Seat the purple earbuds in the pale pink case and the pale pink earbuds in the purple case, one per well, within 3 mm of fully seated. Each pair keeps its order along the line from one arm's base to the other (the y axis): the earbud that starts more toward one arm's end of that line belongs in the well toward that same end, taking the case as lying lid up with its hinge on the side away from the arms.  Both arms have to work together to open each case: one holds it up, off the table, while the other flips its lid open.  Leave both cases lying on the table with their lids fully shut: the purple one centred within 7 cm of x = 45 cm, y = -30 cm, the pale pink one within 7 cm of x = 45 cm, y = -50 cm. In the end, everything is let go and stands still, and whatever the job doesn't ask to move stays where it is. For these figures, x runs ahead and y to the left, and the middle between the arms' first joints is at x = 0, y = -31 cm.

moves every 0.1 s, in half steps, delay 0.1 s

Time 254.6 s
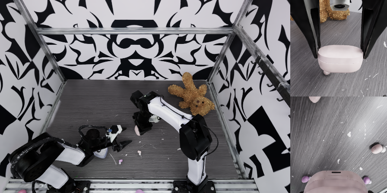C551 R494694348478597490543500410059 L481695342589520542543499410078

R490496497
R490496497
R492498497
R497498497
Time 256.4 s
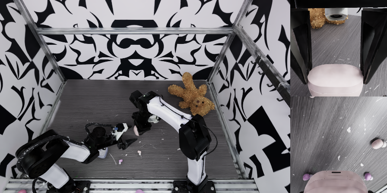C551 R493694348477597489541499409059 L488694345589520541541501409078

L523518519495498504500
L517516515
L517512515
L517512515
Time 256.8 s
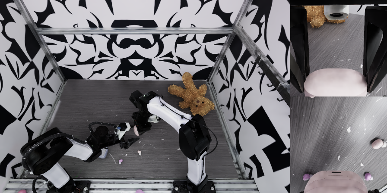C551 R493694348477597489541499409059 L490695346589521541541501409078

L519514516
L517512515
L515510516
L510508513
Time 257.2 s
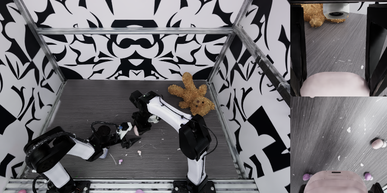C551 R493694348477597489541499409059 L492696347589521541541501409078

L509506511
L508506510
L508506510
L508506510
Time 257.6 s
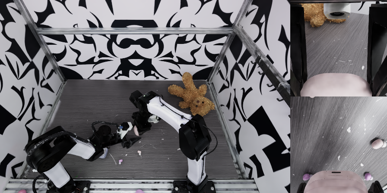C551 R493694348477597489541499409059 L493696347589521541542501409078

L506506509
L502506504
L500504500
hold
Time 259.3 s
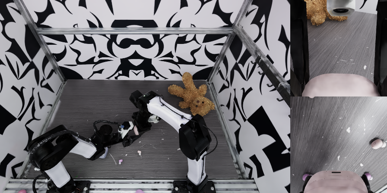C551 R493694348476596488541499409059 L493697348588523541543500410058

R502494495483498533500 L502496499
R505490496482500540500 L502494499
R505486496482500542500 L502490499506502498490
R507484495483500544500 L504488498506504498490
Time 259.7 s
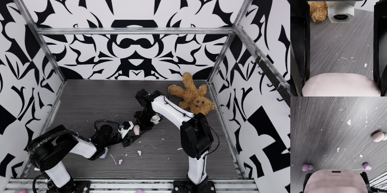C551 R493694348462590480542498409059 L493698348587524542543498410058

R506484498483500544500 L504488498506504498490
R507482497481500544500 L504488498506504498490
R508484499481502544500 L504490498506504498490
R508486499481502544500 L503492497506504498490
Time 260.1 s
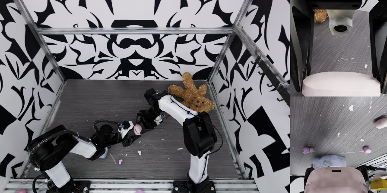C551 R494693349443578472542498409059 L493698349588523542544499410058

R508490499481500542500 L500496496
R508494499479500543500 L500500496
R507500497479500539500 L500506496
R509502496478500537500 L501508493
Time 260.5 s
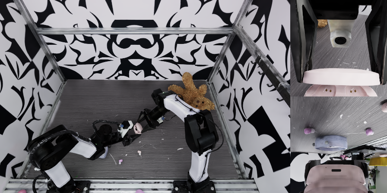C551 R495690349428561467542501409059 L493696349588521543544501410058

R509504494483500526500 L503506490
R509504494485502521500 L503506490
R508504493489502511500 L503506490
R508506493491502506500 L503506490
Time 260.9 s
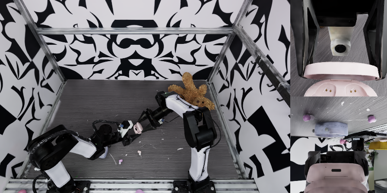C551 R495690350421549463542501409059 L493696349588521543544501410058

R508506493493502503500 L503506492
R508506493492502501500 L503506492
R508506493492502501500 L503506492
R506506493494500500500 L501506493
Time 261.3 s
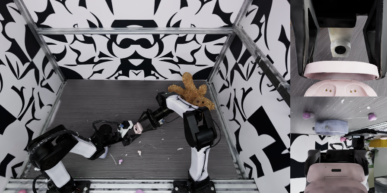C551 R495690350419546463542501409059 L493696349588521543544501410057

R506506493493500499500 L501506493
R504506494495500498500 L501506493
R504506494496500495500 L502506495
R504506494496500495500 L502506495
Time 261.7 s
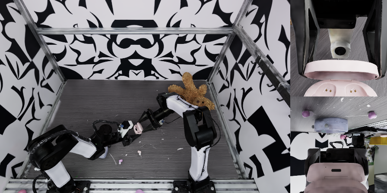C551 R495690350418544463542501409059 L493696349588521543543501410057

R504504494 L500504496
R503504497 L500504496
R503504497 L501504497
R503504497 L499504498
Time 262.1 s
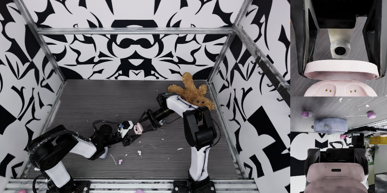C551 R496690349419544463542500409059 L493696349588521542543500410057

R501504497 L499504498
hold
hold
hold
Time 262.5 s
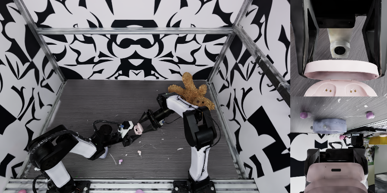C551 R496690349419545462542499409059 L494697348589522541542500409057

hold
R500502500500500500515
R500500500500500500515
R496496506503500503510 L497498508497494499490
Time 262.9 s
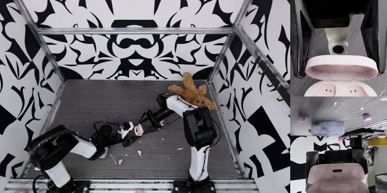C551 R497692348421547461542496409068 L494697346590522538538502408057

R491488510507500508500 L491496521495486498490
R490486513508500510500 L492496523495486498490
R490486513508502510500 L492496523495486498490
R496484512506500510500 L493496520495486498490
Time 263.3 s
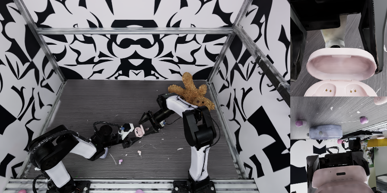C551 R497692348421548461542495409073 L494697346590522537537503407057

R505480513504500509500 L494496517497488497490
R521472515503500507500 L496494517497490499490
R536470515502500506500 L499494513500494500490
R554474510507500501500 L509494518500490500490
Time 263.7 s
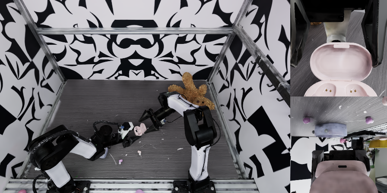C551 R499691351420548464541500409074 L494698347589523541542500409057

R564482504511500500500 L518494523500484500490
R573496494522500495500 L533494538499474503490
R577504488533500491500 L538504551495464504490
R580510480543500489500 L541516563492454507490
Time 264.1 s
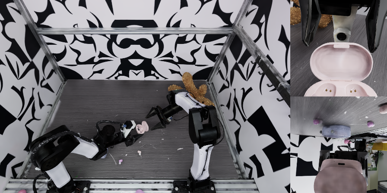C551 R509690355418549470538506408074 L497696350586522547548500412057

R579510487551500488500 L539524570489446509490
R579516494556500488500 L536530574487442510490
R579522498557500487500 L535532576489440509490
R579524498557500487500 L531536576489440511490
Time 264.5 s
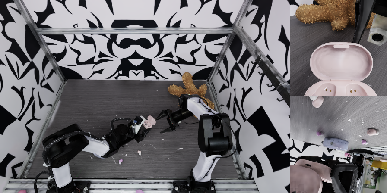C551 R522692352420558484534523409074 L507697359573525563566498424057

R578524501559500487500 L528540575487438512490
R579522502559498487500 L525542572487440512490
R577522503560498484500 L524546570487440512490
R578522505560498484500 L523552566488440513490
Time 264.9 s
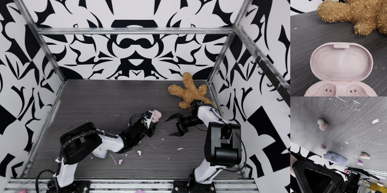C551 R535696352422563503532543415074 L516699369554529579583496444057

R577522503560498484500 L522558564487440516490
R571518506556498484500 L520562559487440516490
R562514505552496485500 L516564554485444517490
R539506506540494488500 L497558536487456516490
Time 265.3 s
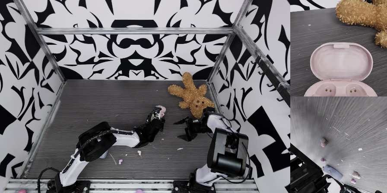C551 R547701351426564521531559426074 L525704380532533589595494468057

R526502505532492489500 L486562525488464518490
R514498503525492492500 L483562518490468519490
R512496502519494494500 L490554517492474516490
R506494500516496496500 L489554509493480516490
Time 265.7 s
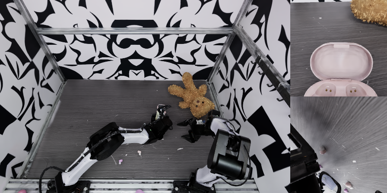C551 R552702352429564528534567434074 L528709385516537592599495485057

R500492500512496497500 L483550500495486515490
R497492497510496498500 L483546500497490514490
R497492499508496499500 L487536499496492512490
R497492499508496499500 L489532500498494512490
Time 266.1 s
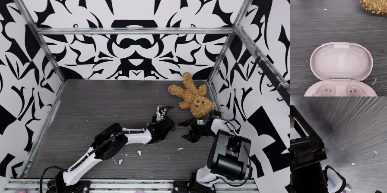C551 R553703352430564530535568436074 L528715386510539591599497490057

R497492499506498500500 L489528500499494509490
R497494499 L488530498499494509490
R497496499 L488528498499496509490
L491526499499496509490
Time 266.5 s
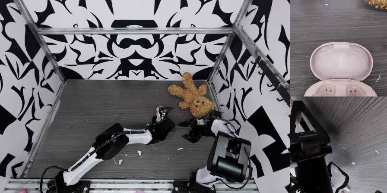C551 R552702352430564531537569438074 L528717386509540591600498491057

L491524499501496508490
L491522499501496508490
L491520499501496508490
L491516499501496508490
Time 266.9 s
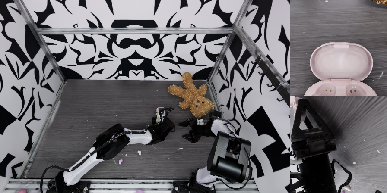C551 R552702352429564531536570438074 L527719386509540591600498491057

L492514501501496508490
L491514499501496508490
L494512500500496506490
L496506500
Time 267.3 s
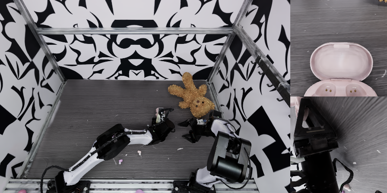C551 R552702352429564531536570438074 L527720386508540591600499492057

hold
L496502500
L497504499
L497504499
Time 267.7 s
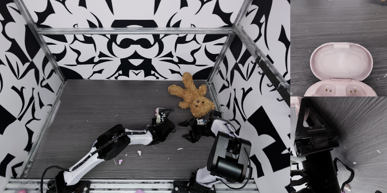C551 R552702352429564531536570438074 L527720386506540592600500493057

hold
hold
L500502500500502500521
L500502500498502501521
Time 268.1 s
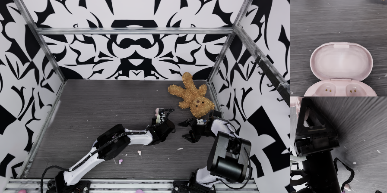C551 R552702352429564531536570438074 L527720386506540592600501493060

L500502500498502501515
hold
hold
hold
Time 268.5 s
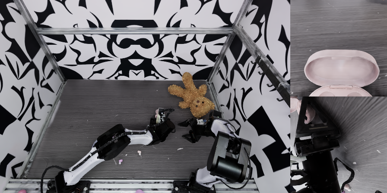C551 R552702352429564531536570438074 L526720386506540592600501493077

L500496494
L499492487
L497478471
L495462455
R497500499504498498500 L491450430493504503500
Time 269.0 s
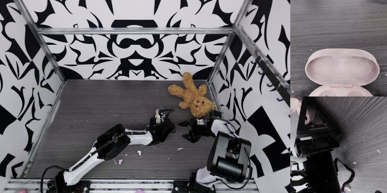C551 R552702352429564531536570438074 L526720385506540591600501493077

R496500500506496498500 L488438418489504505500
R493500499507496497500 L488434434492502501500
R487498501513492495500 L482436434487504499500
R483498500519488492500 L473448429483504500500
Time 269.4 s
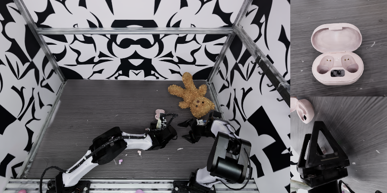C551 R552702351430564532536570439074 L526716373508545589599506488077

R479496502520486492500 L468462422478506505500
R477496503527484491500 L473468414474510504500
R476496503530482490500 L473474407470512506500
R474496504532480489500 L468478405468512507500
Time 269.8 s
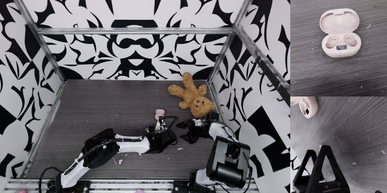C551 R549702350430563533542574447074 L523712362510554583598508483077

R473496507534478488500 L467482403469510508500
R473494509536480488500 L464484402467510509500
R473496507536480488500 L464486402467510509500
R473494509536480488500 L460488402465510510500
